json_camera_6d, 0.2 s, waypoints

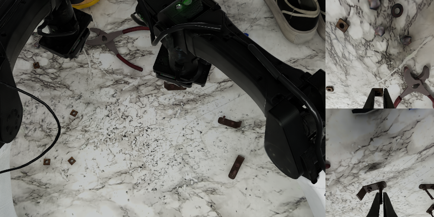R 41 -57 866, 2 35 94, 95 30 -13, 4. L -191 -125 908, 2 37 93, 46 -83 32, 12. Camera 858, -1 -35 -94
{"right": {"position": [0.041, -0.057, 0.866], "rotation": [0.322, -0.889, 0.326, 0.946, 0.296, -0.128], "gripper": 0.004}, "left": {"position": [-0.191, -0.125, 0.908], "rotation": [-0.890, -0.417, 0.186, 0.456, -0.831, 0.318], "gripper": 0.012}}

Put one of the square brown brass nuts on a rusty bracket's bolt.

{"right": {"position": [0.040, -0.050, 0.890], "rotation": [0.398, -0.860, 0.319, 0.917, 0.369, -0.148], "gripper": 0.000}, "left": {"position": [-0.192, -0.128, 0.893], "rotation": [-0.923, -0.352, 0.155, 0.385, -0.867, 0.317], "gripper": 0.000}}
